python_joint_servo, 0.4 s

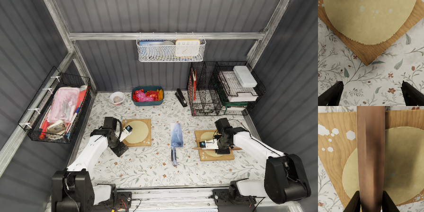R joints 9 78 43 -46 4 -79, 236 -275 50, 16 -4 -99, 99 -3 16, 27. L joints -3 73 47 -47 -1 44, 259 294 81, 28 -1 -96, -69 -70 -19, 88. Camera -117 65 882, 63 -1 -77, -2 -100 -1
right.servo_j([0.152, 1.355, 0.753, -0.800, 0.068, -1.379])
right.gripper.move(0.027)
left.servo_j([-0.053, 1.276, 0.815, -0.821, -0.024, 0.766])
left.gripper.move(0.088)

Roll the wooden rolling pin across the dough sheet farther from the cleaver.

right.servo_j([0.123, 1.339, 0.726, -0.750, 0.035, -1.448])
right.gripper.move(0.017)
